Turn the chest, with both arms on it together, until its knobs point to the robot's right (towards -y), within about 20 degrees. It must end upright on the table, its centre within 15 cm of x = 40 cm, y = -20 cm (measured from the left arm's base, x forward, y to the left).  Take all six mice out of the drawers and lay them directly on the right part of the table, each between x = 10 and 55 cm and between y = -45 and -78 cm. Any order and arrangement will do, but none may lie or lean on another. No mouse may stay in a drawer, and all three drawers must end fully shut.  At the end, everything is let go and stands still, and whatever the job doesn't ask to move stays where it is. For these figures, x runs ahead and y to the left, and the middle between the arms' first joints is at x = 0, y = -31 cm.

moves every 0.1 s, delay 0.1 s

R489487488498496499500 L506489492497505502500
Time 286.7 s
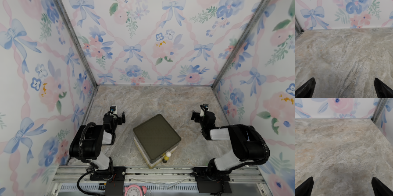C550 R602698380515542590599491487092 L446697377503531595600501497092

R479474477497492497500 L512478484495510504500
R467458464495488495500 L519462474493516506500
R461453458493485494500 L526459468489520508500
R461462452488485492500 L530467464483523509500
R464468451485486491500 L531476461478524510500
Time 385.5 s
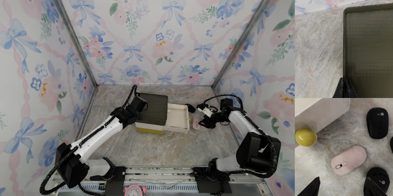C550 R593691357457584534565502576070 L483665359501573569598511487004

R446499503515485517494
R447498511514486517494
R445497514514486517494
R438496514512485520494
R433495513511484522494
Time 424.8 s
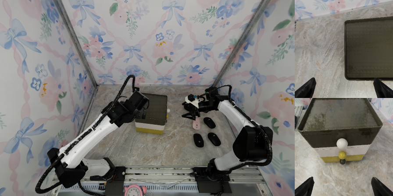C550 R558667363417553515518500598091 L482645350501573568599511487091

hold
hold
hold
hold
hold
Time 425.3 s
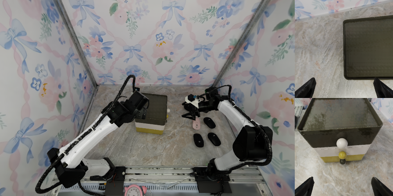C550 R558667363417553515518500598091 L483645349502573568598511486091

hold
hold
hold
hold
hold
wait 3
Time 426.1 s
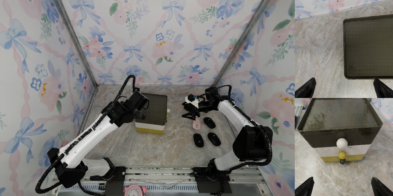C550 R558667363417553515518500598091 L483645349502574567598511486091

hold
hold
hold
hold
hold
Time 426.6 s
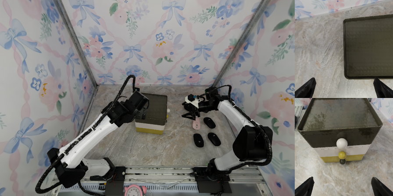C550 R558667363417553515518500598091 L483645349502574567598511486091

done
